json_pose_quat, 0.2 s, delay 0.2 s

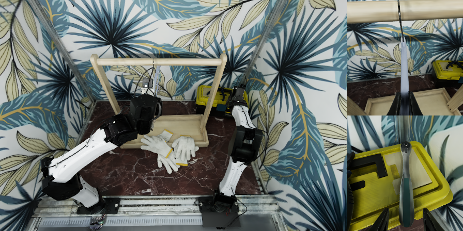R 552 -484 195, 68 -42 -60, -51 -86 3, 45. L 336 15 461, 98 -9 -19, -10 -99 -4, 11. Camera -107 -60 888, 62 -2 -78, -1 -100 2
{"right": {"position": [0.552, -0.484, 0.195], "rotation": [0.130, 0.863, -0.231, 0.430], "gripper": 0.045}, "left": {"position": [0.336, 0.015, 0.461], "rotation": [0.018, 0.769, -0.050, 0.637], "gripper": 0.011}}

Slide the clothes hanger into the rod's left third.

{"right": {"position": [0.537, -0.477, 0.232], "rotation": [0.130, 0.859, -0.231, 0.439], "gripper": 0.051}, "left": {"position": [0.336, 0.064, 0.473], "rotation": [0.026, 0.767, -0.043, 0.640], "gripper": 0.000}}
